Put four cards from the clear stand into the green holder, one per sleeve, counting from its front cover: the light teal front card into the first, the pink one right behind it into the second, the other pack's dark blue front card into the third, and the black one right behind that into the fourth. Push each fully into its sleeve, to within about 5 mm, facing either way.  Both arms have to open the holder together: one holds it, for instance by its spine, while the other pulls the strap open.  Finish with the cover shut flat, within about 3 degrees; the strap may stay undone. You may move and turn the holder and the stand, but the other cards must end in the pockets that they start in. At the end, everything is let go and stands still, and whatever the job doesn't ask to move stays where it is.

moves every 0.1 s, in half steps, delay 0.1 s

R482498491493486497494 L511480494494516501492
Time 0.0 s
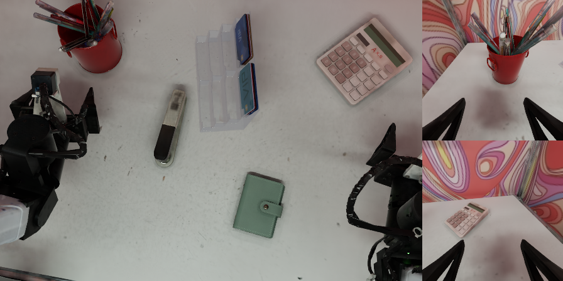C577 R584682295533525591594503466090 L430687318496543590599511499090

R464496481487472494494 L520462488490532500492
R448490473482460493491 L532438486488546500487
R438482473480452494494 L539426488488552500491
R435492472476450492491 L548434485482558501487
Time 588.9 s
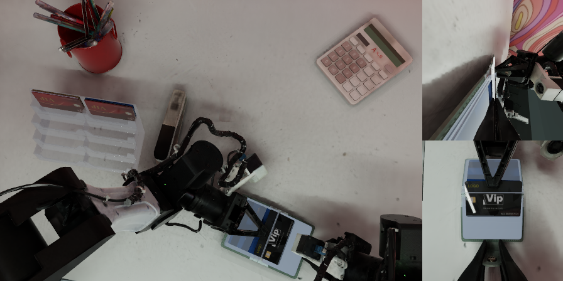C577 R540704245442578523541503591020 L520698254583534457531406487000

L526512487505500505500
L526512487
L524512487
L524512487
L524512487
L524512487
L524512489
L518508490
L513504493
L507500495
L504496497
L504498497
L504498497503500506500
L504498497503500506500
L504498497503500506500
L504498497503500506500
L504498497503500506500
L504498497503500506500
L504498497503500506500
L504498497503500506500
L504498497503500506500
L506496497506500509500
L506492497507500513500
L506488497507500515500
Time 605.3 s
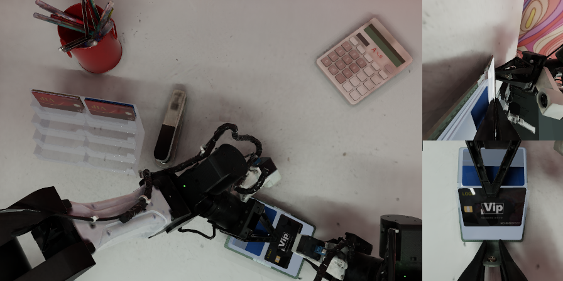C577 R540704245443579524541502591020 L524695252577548459544412480000

R494498501
R494498501
R496498501
R496498501
R496498501
R496498501
L500500502500500500514
L500500500500500498506
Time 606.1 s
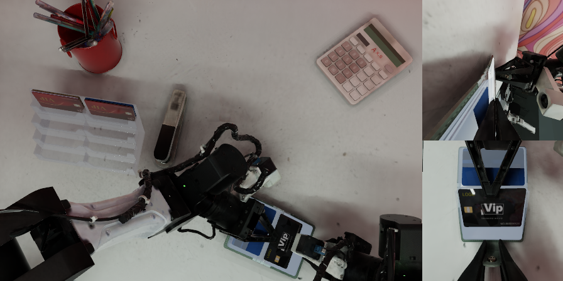C577 R540704245442578524541502591020 L524695252577549459544413480001

hold
L502498500
L501492504
L497490507
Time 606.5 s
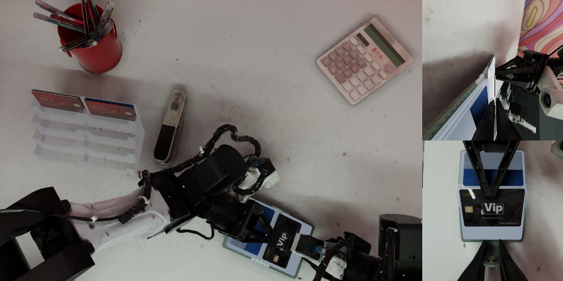C577 R540704245442578524541503591020 L524696252577549459544413479002

L497490505
L498490502
L498492502500500498505
L498492502
L498494502
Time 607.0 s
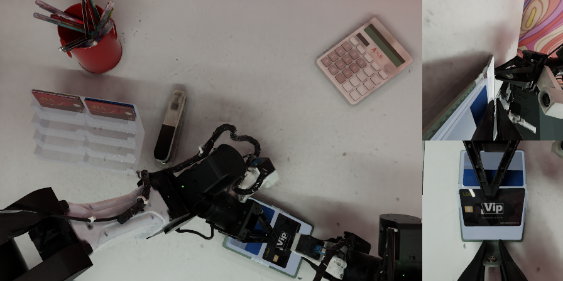C577 R540704245442578524541503591020 L524695252577549459544413479003

L498494502
L498494502
L500496502
hold
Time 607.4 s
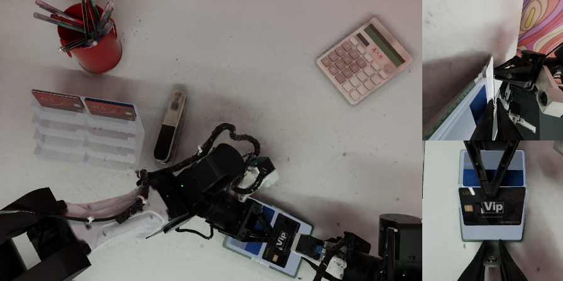C577 R540704245442578524541503591020 L523695252577548459544412479004

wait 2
L504502499
L507504497
L509504496
L513506495
L512506498
L512506500
L512506500
L512506500
L512506500
L510506500
L510506500
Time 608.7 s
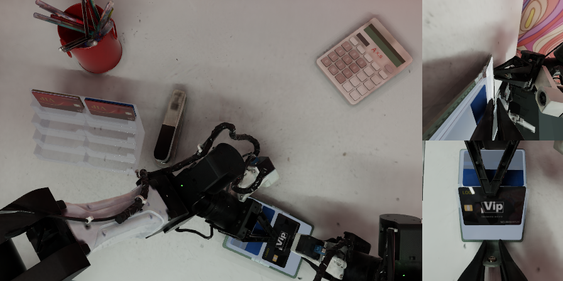C577 R540704245442578524541503591020 L524695252578548459544412480004

L510508500
L507508503
L505508503
L505502503
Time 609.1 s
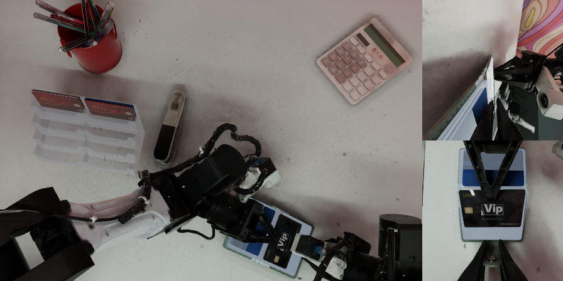C577 R540704245442578524540503591020 L524695252578548459544412480004

L505500503
L505500503
L505500503
L503500504
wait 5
L499498504
L495494505
L493494505
L489492506
L487490509
L483488509
L485488505
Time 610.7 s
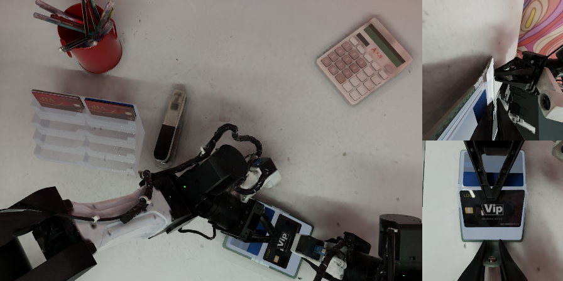C577 R540704245442578524540502591020 L524696252578548459544412480004

L486488503
L484488503
L485488505
L484488503
L484488503
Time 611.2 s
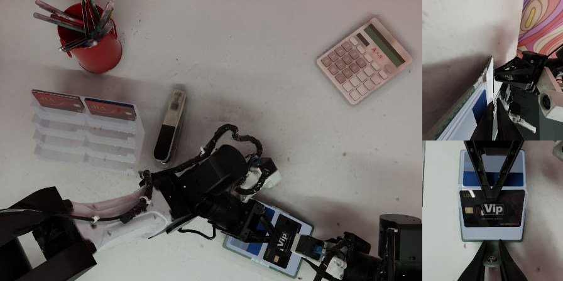C577 R540704245442578524540502591020 L524696252578548459543412479004

L486488503
L488490500
L488498492
L489506488495504505500
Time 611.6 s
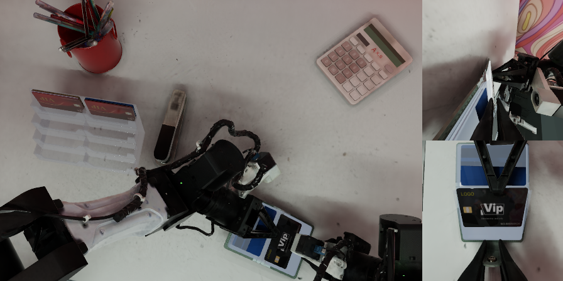C577 R540704245442578524540503591020 L524693254579547461542412478004

L489510488493504505500
L492510489495502505500
L496506491
L498504492
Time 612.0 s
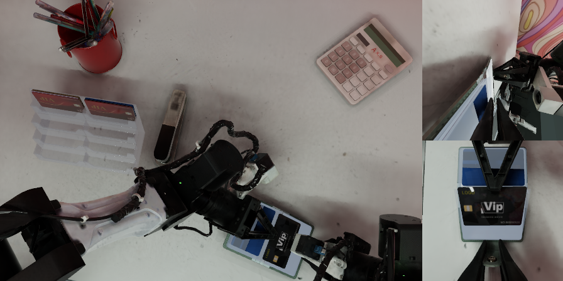C577 R540704245442578524540503591020 L523694253578549460544413479004

L499500494
L501500496
hold
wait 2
L498500500
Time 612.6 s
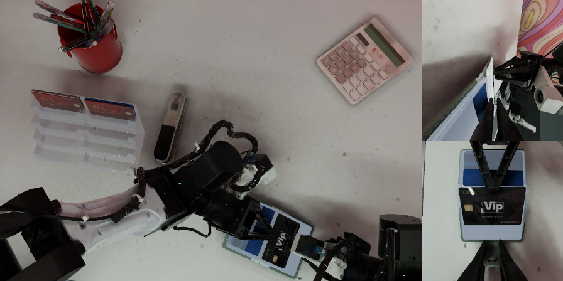C577 R540704245442578524540503591020 L523694253577549460544413479004

hold
hold
hold
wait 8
L500500500500500500495
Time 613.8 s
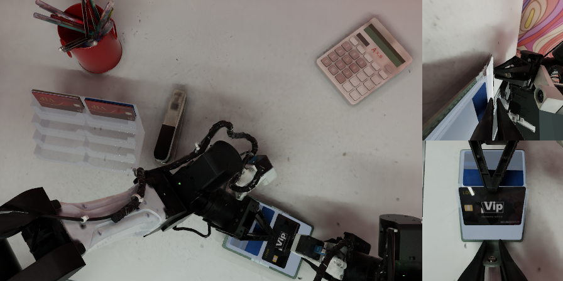C577 R540704245442578523540503591020 L522694253577549459544413479004

L500502500500500500495
hold
hold
hold
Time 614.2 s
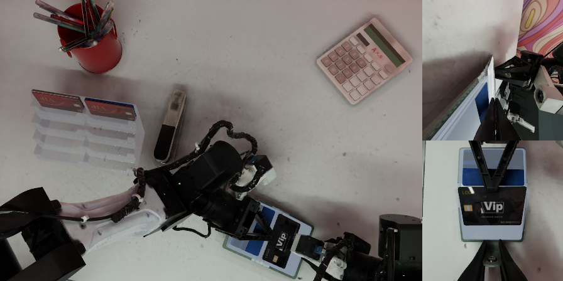C577 R540704245442578523540503591020 L522694253577549459545413480000

hold
L506504499
L511508496
L517512495
L521514494
L520514496
L522516496
L523516493
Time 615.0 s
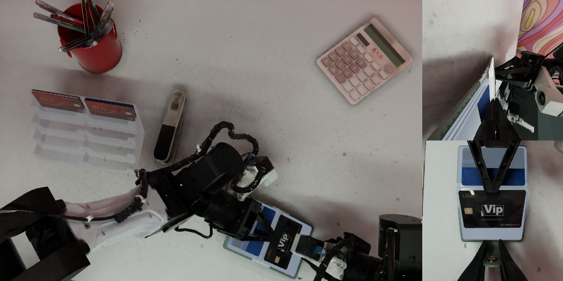C577 R540704245442578523540503591020 L523695252578548459544412481000

L523516493
L529518492
L533522490
L533522490
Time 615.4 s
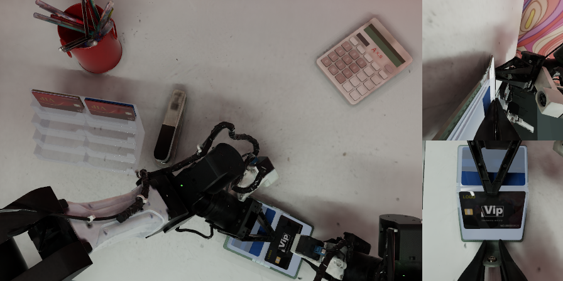C577 R540704245442578523540502592020 L524695252578548459544412481000

L533520490
L533520492
L531518492
L531520490
